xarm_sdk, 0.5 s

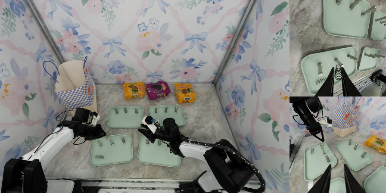R 283 -25 152, 44 86 -25, 89 -45 -2, 30. L 281 199 101, 26 -41 -87, 2 -90 43, 17. Camera -103 -56 878, 64 1 -76, -3 -100 -3
right.set_servo_cartesian([282.8, -24.9, 152.0, -175.7, -75.4, 58.8])
right.set_gripper_position(275)
left.set_servo_cartesian([280.7, 199.5, 101.2, 153.9, -13.3, 7.4])
left.set_gripper_position(151)

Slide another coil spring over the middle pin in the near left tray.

right.set_gripper_position(283)
left.set_servo_cartesian([275.5, 187.5, 99.8, 154.0, -13.4, 7.6])
left.set_gripper_position(0)
